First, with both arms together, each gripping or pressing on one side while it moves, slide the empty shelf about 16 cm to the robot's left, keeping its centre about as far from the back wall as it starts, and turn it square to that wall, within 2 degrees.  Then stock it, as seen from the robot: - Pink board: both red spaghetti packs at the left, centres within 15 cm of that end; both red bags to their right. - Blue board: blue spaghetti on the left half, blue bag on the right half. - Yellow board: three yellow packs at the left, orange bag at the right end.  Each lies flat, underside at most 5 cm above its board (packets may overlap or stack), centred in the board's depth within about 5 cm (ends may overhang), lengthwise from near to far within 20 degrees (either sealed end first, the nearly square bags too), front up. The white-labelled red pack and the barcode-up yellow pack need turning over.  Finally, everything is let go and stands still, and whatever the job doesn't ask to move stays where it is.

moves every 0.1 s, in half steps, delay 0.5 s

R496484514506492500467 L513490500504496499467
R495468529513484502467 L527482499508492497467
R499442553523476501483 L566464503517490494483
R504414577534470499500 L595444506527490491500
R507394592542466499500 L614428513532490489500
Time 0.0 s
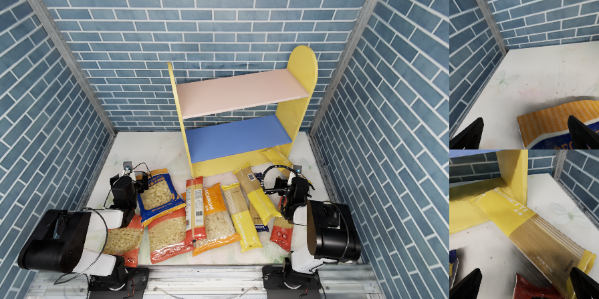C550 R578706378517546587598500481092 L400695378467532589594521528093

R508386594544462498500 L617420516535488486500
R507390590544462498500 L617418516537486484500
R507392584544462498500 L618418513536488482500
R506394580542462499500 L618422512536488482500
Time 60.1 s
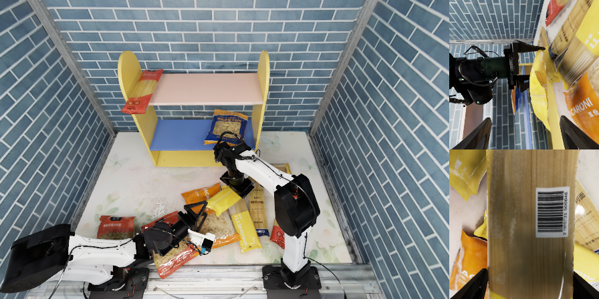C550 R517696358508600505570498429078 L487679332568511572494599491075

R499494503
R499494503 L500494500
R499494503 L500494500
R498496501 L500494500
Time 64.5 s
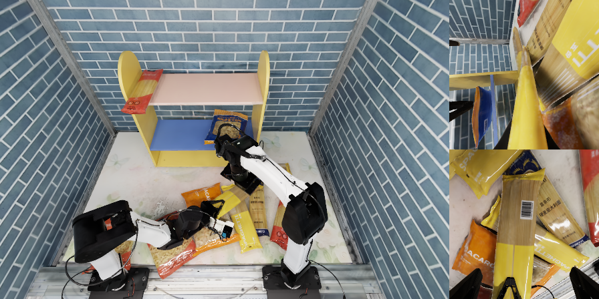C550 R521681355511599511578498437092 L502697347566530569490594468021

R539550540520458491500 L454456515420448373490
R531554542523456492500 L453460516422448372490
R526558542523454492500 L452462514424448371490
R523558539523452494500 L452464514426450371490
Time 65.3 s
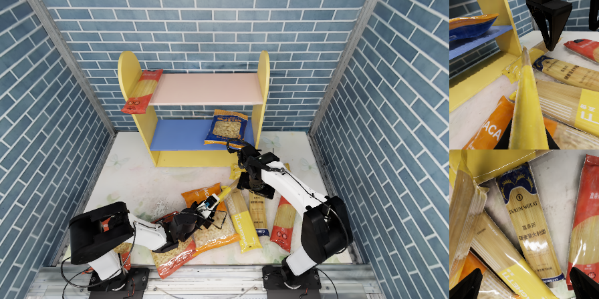C550 R536693355509598520594498467092 L494697349558527577577514438020

R509522533516482499500 L452458514438450365490
R508514529514490497500 L454456513445452371490
R506512525512496498500 L454460513449454378490
R507512521509500497500 L462460513464462404490
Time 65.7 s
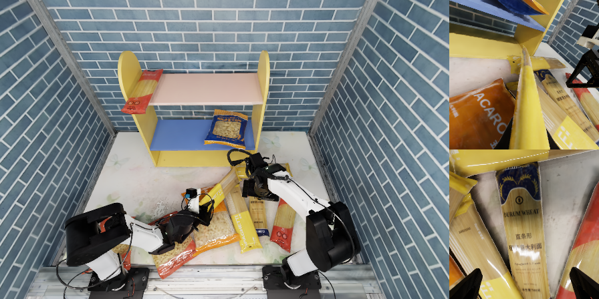C550 R540701356504597525599499487092 L489699349553528580580451464020

R508514518508500497500 L468460513478470427490
R508514518508500497500 L474462511491478453490
R508512518508502497500 L478466509498484469490
R504506518506502498500 L480468509503488478490
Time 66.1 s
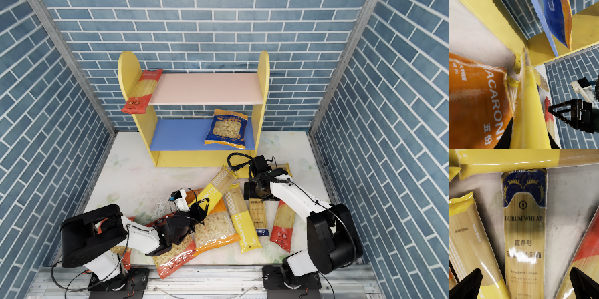C550 R541702357501596529600500496092 L485699349549527583544410503020

R503504514 L480470509505490484490
R503504508 L482470508506490485490
R503506503 L485470507506492487490
R504504501 L493474504507494489490
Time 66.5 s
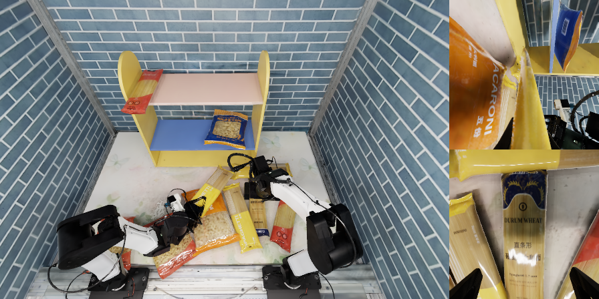C550 R541703358501595530600500497092 L484697349547526585516404521020

R504504499 L497484503504496494490
hold
L501504497
L503506497
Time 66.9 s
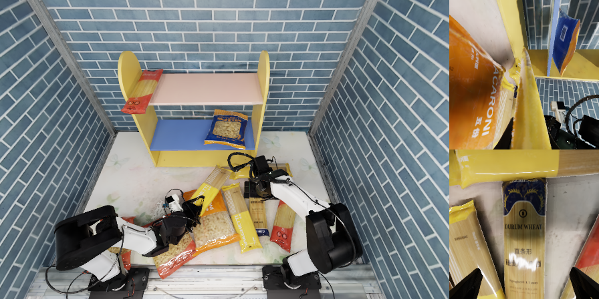C550 R541704360501594533600500497092 L482696350545524586511403522020

L503506497
L503506497
L492504507501500504490
L480502515504496505490
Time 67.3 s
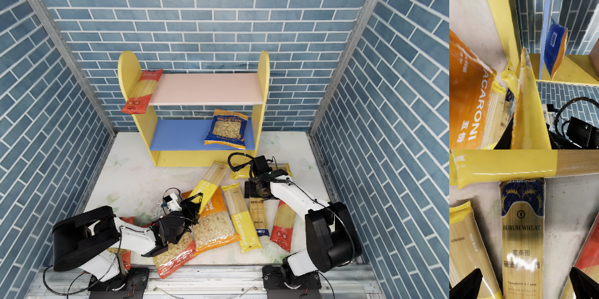C550 R542704360502594533600499496092 L481693351543520588506402519020

L453504535505488503490
L431502552509480501490
L418504565508476499490
L417506568508476499490
L423514566507478502490
L426516563507480502490
L430518563507482502490
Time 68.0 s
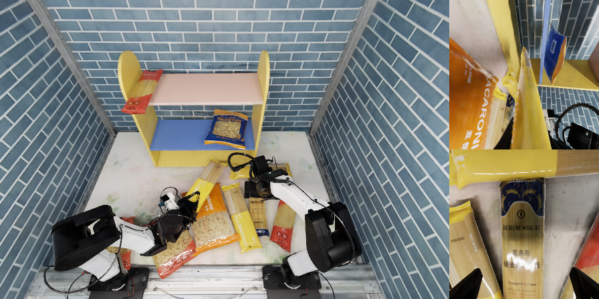C550 R542704360502594533600499496092 L476693354539519590505402519020

L431516565507484502490
L439514571505486503490
L450508578504490501490
L464502588506496500490
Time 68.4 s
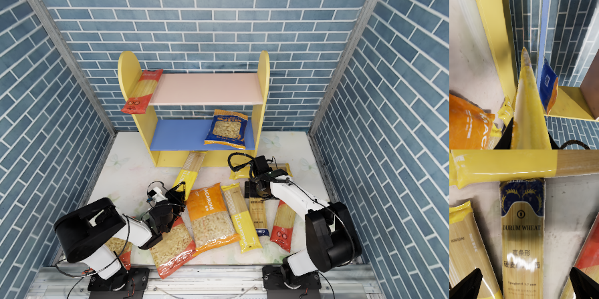C550 R542704360502594533600499496092 L460694366521516596500401516020

L470502592506500498490
L474508593502504499490
L476516592499506503490
L482526586493506504490
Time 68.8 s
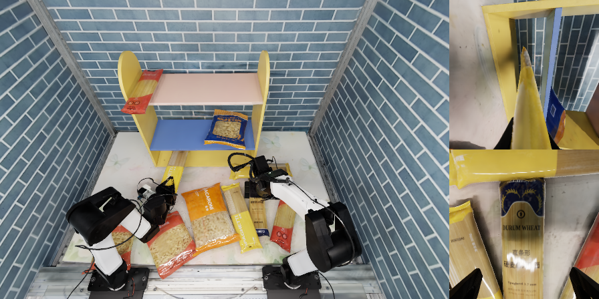C550 R542704360502594533600499496092 L445699376506517598500402517020

L487536580487508506490
L491546568483508506490
L494552563478508505490
L497550554478508505490
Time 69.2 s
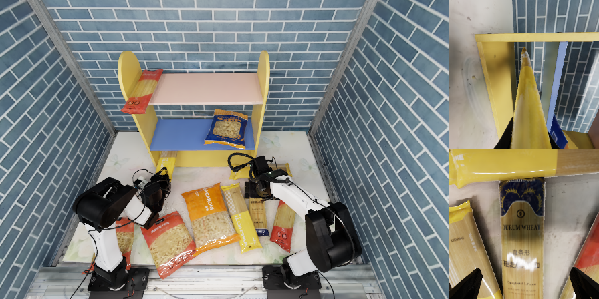C550 R542704360502595532600499496092 L436700389499515599497401515020

L499548549480508504490
L503540535484508503490
L502532527488506502490
L503524516491506503490
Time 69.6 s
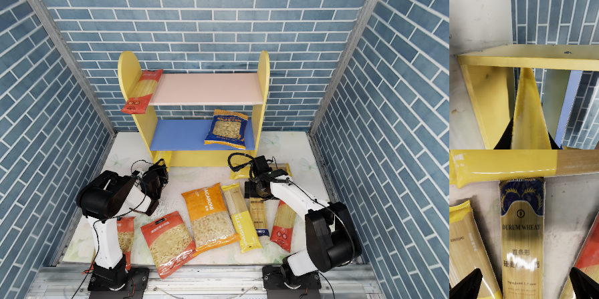C550 R542704360502595532600499496092 L431702401497517598496402517020

L504518513494504502490
L504518513494504502490
L504518513494504502490
L506518513494504502490
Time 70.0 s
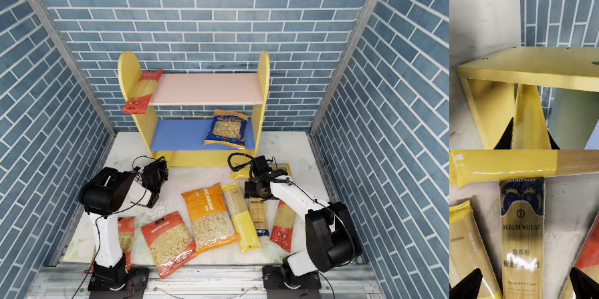C550 R542704360502595532600499496092 L429706407498524597497403524020

L506518511494504502490
L505518509494504502490
L503518503494504502490
L502518499494504502490
L501516497494502502490
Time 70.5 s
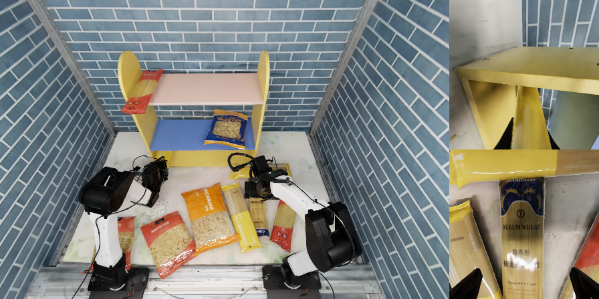C550 R542704360502595532600499496092 L429706408498525597497403525020

L503516495494502502490
L503516495494502502490
L503516495494502502490
R496510495498500501500 L503520495490502501540
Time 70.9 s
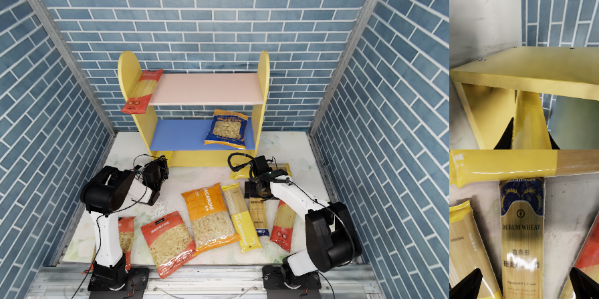C550 R542704360502595532600499496092 L429706409498524597497403524020

R494522489496502501500 L503526495488502502540
R490546482492502503500 L502534493482502502539
R485562480491502505500 L497538492477500501512
R484566490496502506500 L497542492473500501506
R482560504 L497542492473498501500
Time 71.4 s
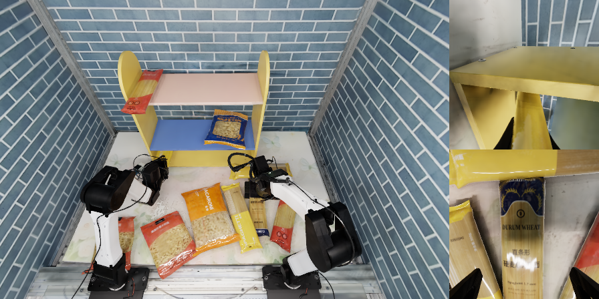C550 R542704360502595532600499496092 L429706410499524597498403524025

R481546513506500506500 L495540491470498499500
R482534515508500506500 L494538489470496499500
R484524514508500506500 L494540481461498498500
R483518512508500504500 L493548473453498499500
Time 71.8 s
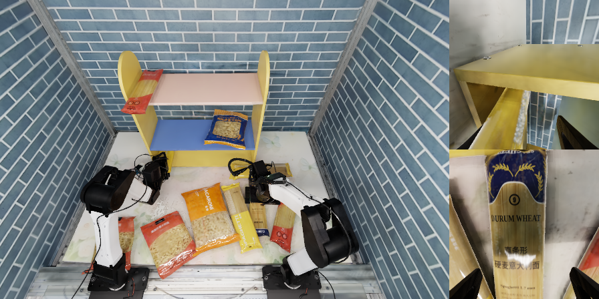C550 R543712355504597526600497495092 L430709410500529596499404529069

R484518508506500504500 L492540458445496499500
R485522505 L492534446439496499500
R485522501 L491530427441496499500
R487522498499500503500 L488526413445494499500
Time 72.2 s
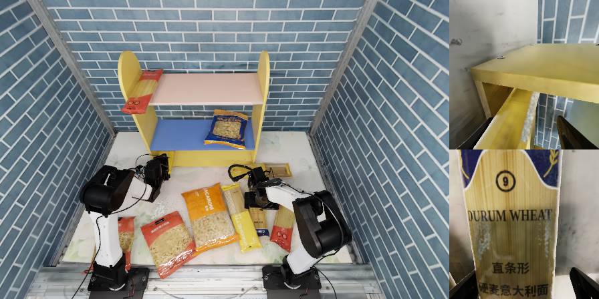C550 R543721355504597524600497495092 L430713410500538592500408538069

R487520494496500501460 L487524391460494501500
R489520493496500501460 L488520373471492501500
R498516488495500497460 L488516355478492503500
R496516489496500499460 L489510354480494504500
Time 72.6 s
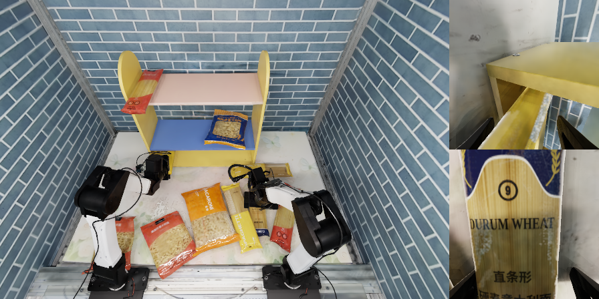C550 R543721356503596527600498495092 L431715408501554584499416554069

R498516488493500498460 L496488362487494506500
R497516486493500498490 L498476368494494506500
R504516473493496498490 L529458372516502505505
R508516461491490497490 L554448377537510503505
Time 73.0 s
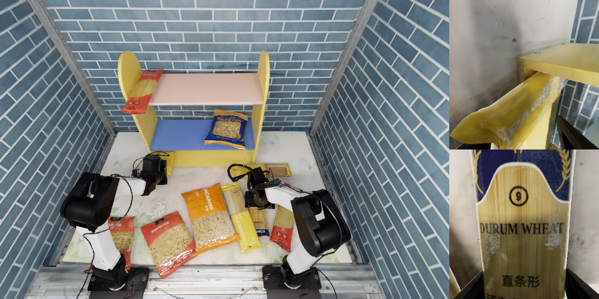C550 R542721357502596528600499495075 L430713397501564577498423564069

R517506448491486497490 L573454377546516499500
R522496434489480497490 L576448386554516497500
R523462448486486496490 L572452388547514497500
R518428473486490496490 L568460387542514499500
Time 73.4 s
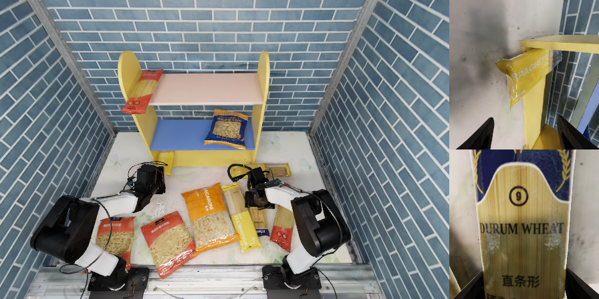C550 R542721357502596528600500495075 L434702381505557582498418557070

R503396501491504499490 L562472381528512501500
R484370527501518502490 L555486379518510503500
R453362522506540506490 L554494377509510503500
R430368511509562508490 L553504379504508505500
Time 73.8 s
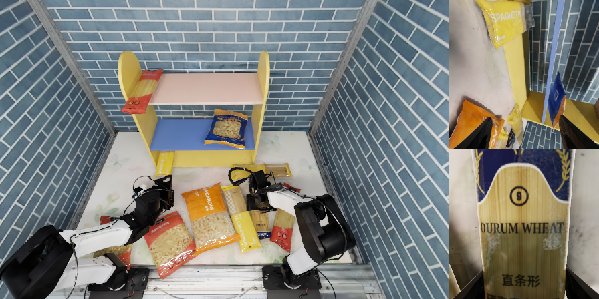C550 R543721353500596528600500500075 L452690363522532592502405532073

R406386485504574507490 L558516390501508508500
R403402469499586504490 L569518403500506506500
R415424467496584501490 L568530425501504510500
R427434471496576499490 L561542437500502513500
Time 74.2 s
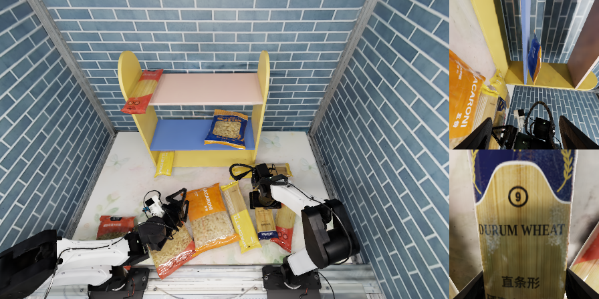C550 R545711352504598519600496498075 L470680342541511590499401513073

R456452483499556498490 L535548461501500516500
R474464492503536497490 L516552478500498519500
R494472496505522496490 L496546493502494518500
R502472499507512496490 L487542498500494519500
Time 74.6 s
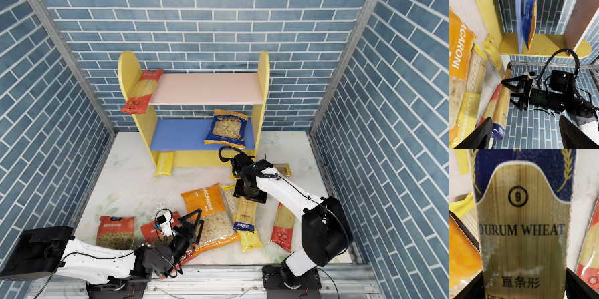C550 R528695351506598518596499471075 L486677322554507584497401510073

R499470504509506497490 L485538499502494518500
R499468509510504499490 L483536499500496519500
R497468509510502499490 L483536499500496519500
R497470509510502499490 L483538499500496519500
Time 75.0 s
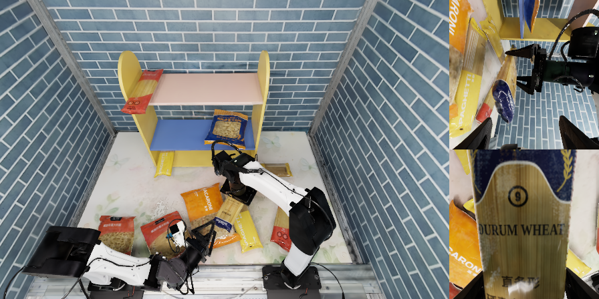C550 R518692348510599512586498449075 L496679315557507582498400510073

R498476507510502499490 L485536501500496519500
R501486504506500498490 L485534501502498518500
R504490501 L488530502501498516500
R503490501 L490524501503500514500
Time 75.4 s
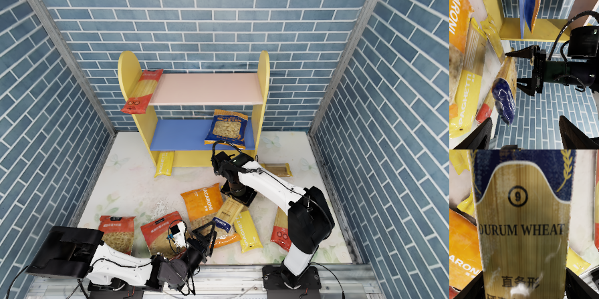C550 R518692347511599510584496446075 L496679315557507582498401510073

R501492502 L494518500501500510500
R499494503 L496510501
R498494501 L498504501
R498496501
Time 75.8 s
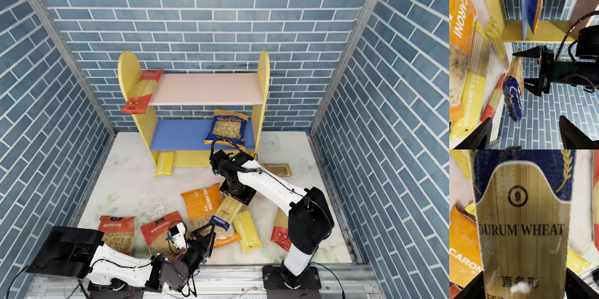C550 R518689348512598513584497445075 L495681315555509583501401510073

R498496501
R498496501
R498496501
hold
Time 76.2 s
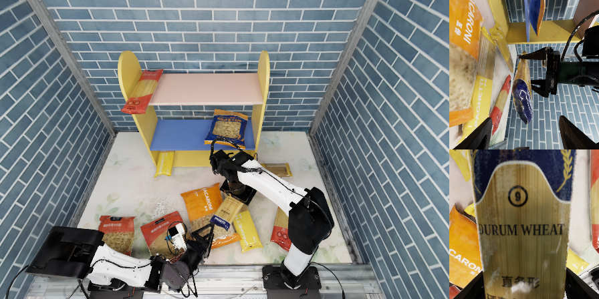C550 R518689348513598513584496445075 L494684315555511583506401510073

hold
hold
hold
hold
hold
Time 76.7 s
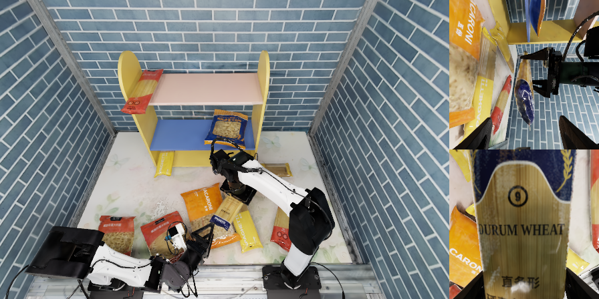C550 R518688348512598514584497445075 L494684315555511583506401510073

L513494508501502496500
L525490519500504494500
L545490542501506491500
L563488561501504491500
L572486571501504489500
L573486568503504489500
L555490551501504491500
L539494535503502495500
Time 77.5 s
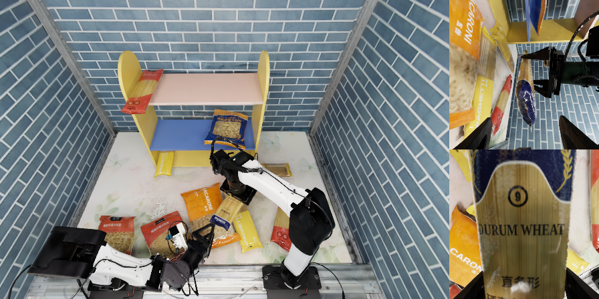C550 R518688348512598514584497445075 L494685316555512583507401509073

L524490515503504495460
L515486506502502493460
L511484503502502493460
L507494502501500497465
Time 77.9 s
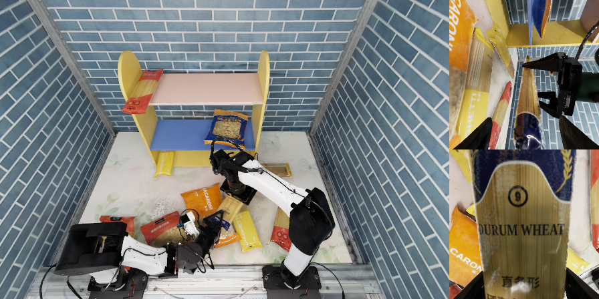C550 R518688348512598514584497445075 L502687328552512584507401510073

L506502500501502502474
R501504497 L508504497502502506476
R503504497 L506504498503502508476
R503504497 L505504496503502508476
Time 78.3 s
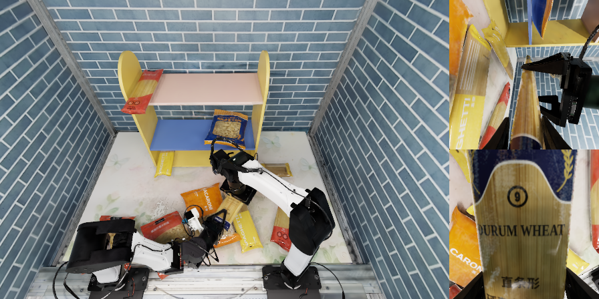C550 R518688348513598514584497445075 L504687331553510584505401509031

R505502496497502499519 L506504498503502508490
R505500496499502496519 L506502498503502508490
R509476495502502493516 L506502498503502508490
R513458494503502491500 L508478497501502491490
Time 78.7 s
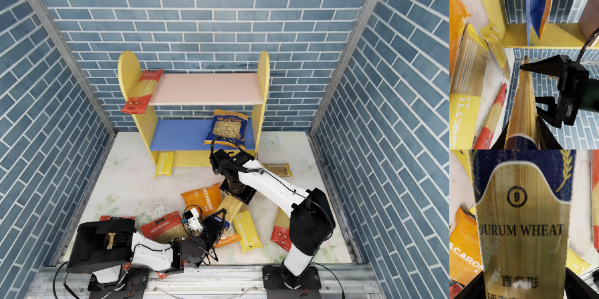C550 R518688349512598515584498446075 L504686331552509585501401510024

R514444491506498485500 L509448501502500474490
R518436490507494483500 L509438501504498467490
R519472487503486482500 L497434499504500469490
R521508487499480484500 L487432494507502470490
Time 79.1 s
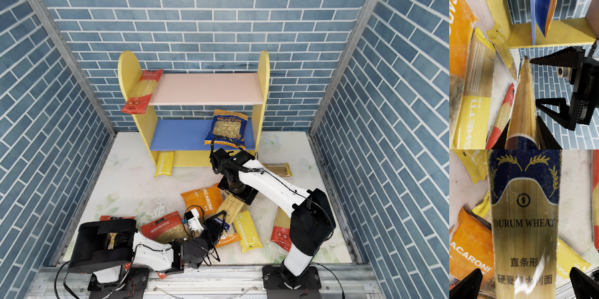C550 R517686349511598517584500446091 L504691331552516584514401510024

R524540484497472484500 L463414485510508472490
R520556485496468487500 L446398478512512473490
R516558491499466490500 L433374489515510470490
R509556497502464493500 L429360502515506470490
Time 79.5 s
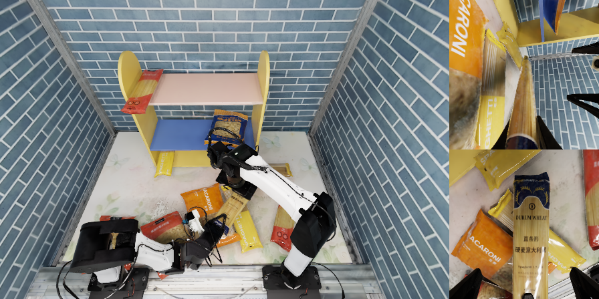C550 R516675350510597524585504447092 L504695330552520583520403510023

R504558499502462493500 L425356535516496472490
R498562501503460495500 L420362562513488477490
R499582492496458489500 L416348591515476468490
R506598479490454482500 L414328609519468456490
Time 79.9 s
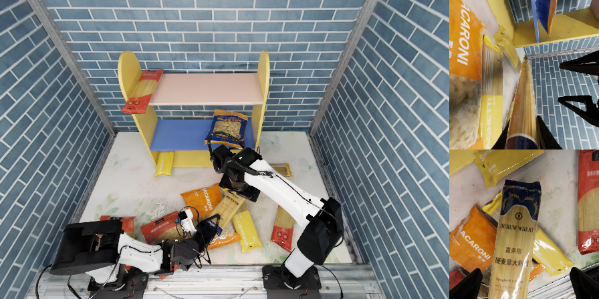C550 R520676347512596525590500457092 L497689328556516581519402507023

R503608472487450481500 L417320618522464446490
R495606472491448484500 L423306618529464440490
R475586487499448496500 L433344609529472448490
R466574492503448501500 L442390604526476458490
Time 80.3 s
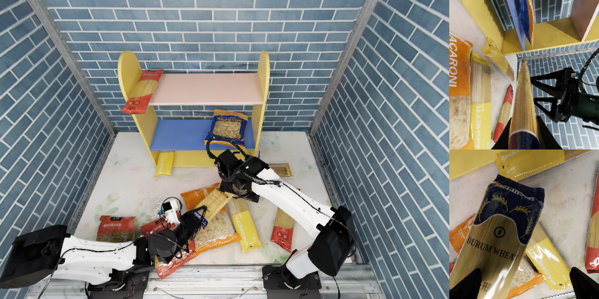C550 R518678349502593536596508473092 L485677332557514581520402503023

R468568494503454501500 L449424606525478467490
R472566492501458502500 L454438610523478469490
R479554492501468502500 L457434611527480468490
R485542492499478503500 L456428614531478467490
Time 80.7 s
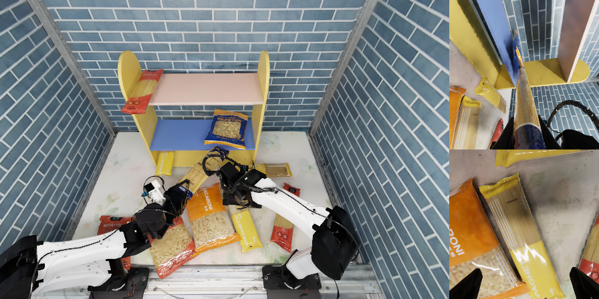C550 R521692345504595532600498493092 L469664352537507593512401503023

R489532493498486501500 L461428610533478466490
R493526492496492501500 L468426606535482467490
R497526491496494499500 L478432598535486467490
R499528490494494500500 L480450593530488471490
